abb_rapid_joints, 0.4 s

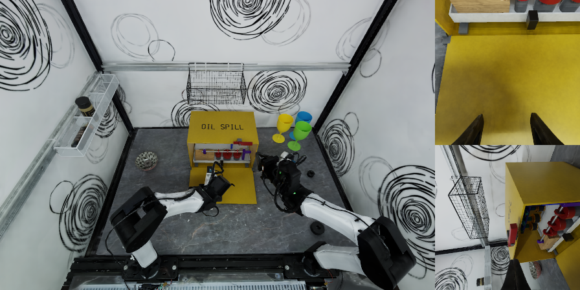R joints 28 74 36 28 8 92, 372 -121 242, 92 36 -17, -16 -6 -98, 0. L joints -48 96 49 -11 -28 -39, 308 78 64, 65 -3 -76, -3 -100 1, 52. Camera -119 63 901, 64 -2 -77, -1 -100 1
T_ROB_R: MoveAbsJ [28.5,73.6,36.0,27.5,7.9,91.6], vmax, fine, tool0;
T_ROB_R: g_MoveTo 0.0;
T_ROB_L: MoveAbsJ [-48.2,96.1,48.6,-11.4,-28.2,-39.3], vmax, fine, tool0;
T_ROB_L: g_MoveTo 52.2;

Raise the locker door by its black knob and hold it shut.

T_ROB_L: MoveAbsJ [-50.0,86.3,41.4,-21.7,-24.8,-44.4], vmax, fine, tool0;
T_ROB_L: g_MoveTo 57.6;
